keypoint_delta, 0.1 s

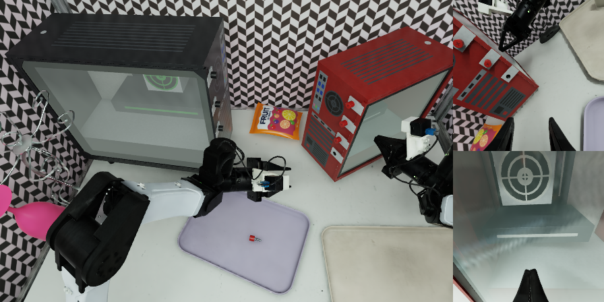R 344 574 471, -46 11 88, 89 2 46, 0. L 99 595 385, 95 26 17, -3 62 -78, 38. Camera 725, -6 78 62, 100 8 0

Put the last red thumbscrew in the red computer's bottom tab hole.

R500500500500500500500500500 L468497482494506475503525476
